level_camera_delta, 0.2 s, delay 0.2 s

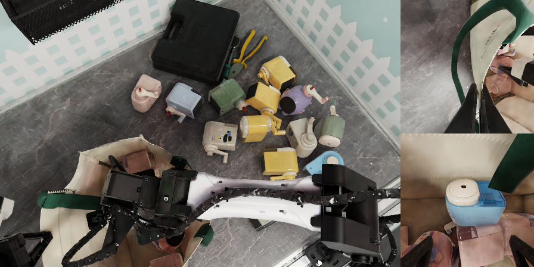R -136 724 90, -41 91 1, -29 -14 95, 94. L -286 627 25, 41 77 48, 83 -54 15, 3. Camera 820, 0 94 35, 100 0 0

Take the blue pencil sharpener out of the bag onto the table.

R490497500500498505501 L500500500500500500497
